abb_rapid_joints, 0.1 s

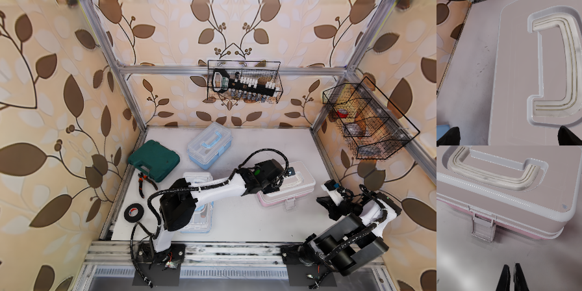R joints -59 68 47 -75 -47 -98, 183 -370 137, 59 45 -68, 60 -80 -1, 0. L joints -64 113 94 -24 -17 25, 285 -169 175, 57 -51 -65, -82 -29 -49, 85. Camera -130 60 882, 64 1 -77, 1 -100 0
T_ROB_R: MoveAbsJ [-58.7,67.9,46.5,-74.6,-47.4,-98.5], vmax, fine, tool0;
T_ROB_R: g_MoveTo 0.0;
T_ROB_L: MoveAbsJ [-64.4,113.3,94.3,-23.7,-16.5,24.8], vmax, fine, tool0;
T_ROB_L: g_MoveTo 84.8;

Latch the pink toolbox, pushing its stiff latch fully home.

T_ROB_L: MoveAbsJ [-59.3,114.6,99.3,-29.0,-1.0,19.3], vmax, fine, tool0;
T_ROB_L: g_MoveTo 93.0;
